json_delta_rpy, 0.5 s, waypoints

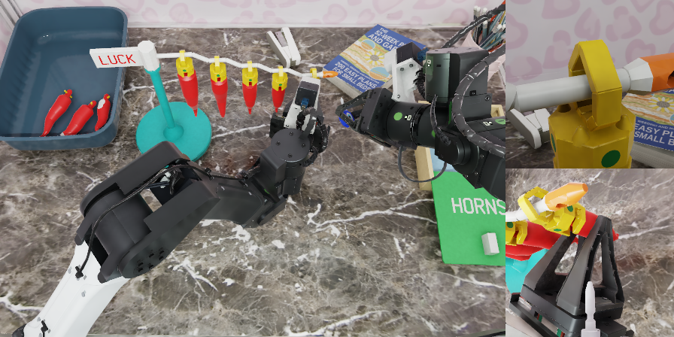R 377 -151 175, 55 57 -61, 5 -75 -65, 25. L 459 -96 115, 96 -27 0, -27 -96 0, 21. Camera -2 3 716, 46 1 -89, 1 -100 0

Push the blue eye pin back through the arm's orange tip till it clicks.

{"right": {"position": {"x": 21.7, "y": 14.4, "z": 2.6}, "rotation": {"roll": 1.1, "pitch": -1.4, "yaw": 2.5}, "grip": 0.00}, "left": {"position": {"x": 0.6, "y": -1.3, "z": 2.3}, "rotation": {"roll": -0.3, "pitch": -0.2, "yaw": -0.1}, "grip": 0.00}}
